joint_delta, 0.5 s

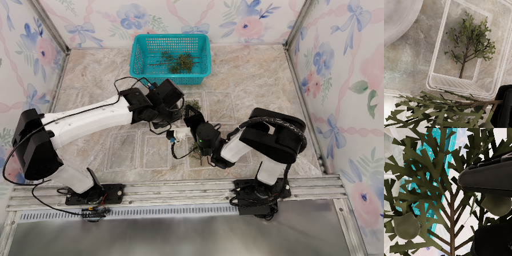R joints 60 97 20 72 41 -99, 279 -45 136, 94 32 -8, 1 23 97, 7. L joints -55 89 69 -43 -12 -72, 243 14 143, 41 -27 -87, 25 -89 39, 25. Camera -169 -39 838, 46 -2 -89, -4 -100 0

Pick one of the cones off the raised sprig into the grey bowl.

R500500500500500500493 L504495497497506504493
